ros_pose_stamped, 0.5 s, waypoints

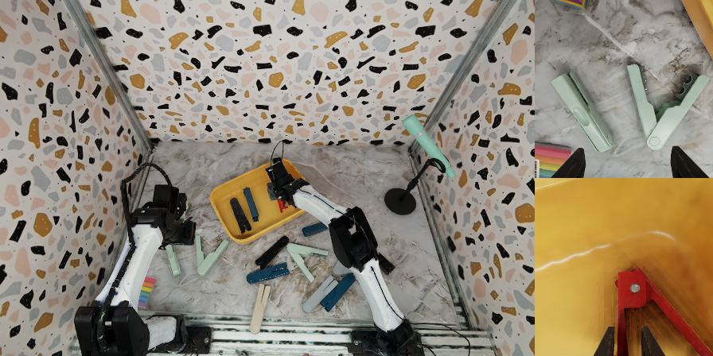R 521 8 42, 59 13 -80, 22 -98 1, 19. L 265 309 153, 25 0 -97, -2 -100 0, 60. Camera -90 33 986, 57 2 -82, 2 -100 -1
right_pose: {position: {x: 0.5214, y: 0.0081, z: 0.0421}, orientation: {x: -0.942, y: -0.105, z: -0.318, w: 0.032}}
right_gripper: {position: 0.0189}
left_pose: {position: {x: 0.2650, y: 0.3094, z: 0.1527}, orientation: {x: -0.992, y: 0.008, z: -0.125, w: 0.001}}
left_gripper: {position: 0.0596}

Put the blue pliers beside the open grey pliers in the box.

right_pose: {position: {x: 0.5155, y: -0.0005, z: 0.1291}, orientation: {x: -0.942, y: -0.128, z: -0.308, w: 0.030}}
right_gripper: {position: 0.0207}
left_pose: {position: {x: 0.2650, y: 0.3091, z: 0.1525}, orientation: {x: -0.992, y: 0.008, z: -0.125, w: 0.001}}
left_gripper: {position: 0.0600}
